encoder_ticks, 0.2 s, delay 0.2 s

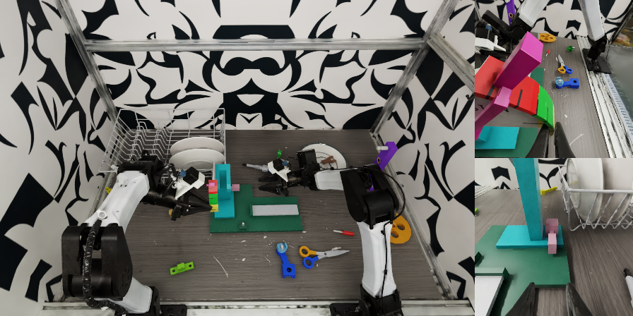R joints 15 131 77 7 -70 -45, 419 -32 62, -1 96 -26, 100 1 0, 31. L joints 1 88 67 -74 67 86, 245 146 215, -5 -93 -37, -98 -2 19, 4. Camera -125 73 887, 63 -2 -78, -1 -100 1
2223,3537,2922,2127,1256,1534,31,2058,3048,2805,1207,2816,3027,4

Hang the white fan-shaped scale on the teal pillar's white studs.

2223,3537,2922,2127,1256,1534,32,2061,3064,2808,1222,2804,3029,0
